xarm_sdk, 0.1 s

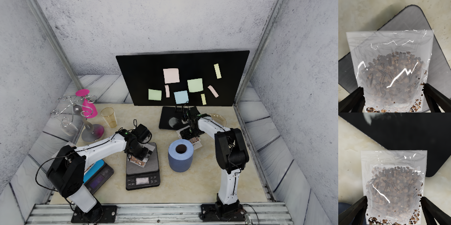R 406 -182 54, 25 13 -96, 46 -89 0, 86. L 270 108 70, 17 -8 -98, -44 -90 0, 87. Camera -132 -55 882, 66 0 -75, -1 -100 -1
right.set_servo_cartesian([405.6, -182.0, 53.6, 179.9, -16.3, 27.2])
right.set_gripper_position(839)
left.set_servo_cartesian([270.4, 108.1, 70.4, -179.8, -10.6, -26.0])
left.set_gripper_position(843)

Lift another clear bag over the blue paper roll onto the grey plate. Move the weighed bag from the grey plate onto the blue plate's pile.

right.set_servo_cartesian([405.6, -181.0, 41.7, 180.3, -15.5, 27.4])
right.set_gripper_position(849)
left.set_servo_cartesian([274.5, 108.3, 68.6, -179.9, -10.8, -25.8])
left.set_gripper_position(850)
